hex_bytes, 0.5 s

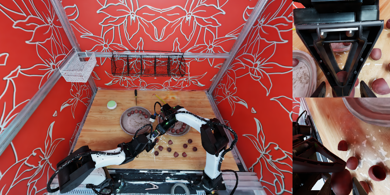R 66 760 337, -65 65 -39, 43 74 53, 28. L 52 765 325, 62 48 62, 61 20 -76, 51. Camera 861, 0 75 66, 100 -1 0

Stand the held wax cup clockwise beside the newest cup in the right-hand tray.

7F47F475A7DC870816C2B73680C7AB7EC7A680B768
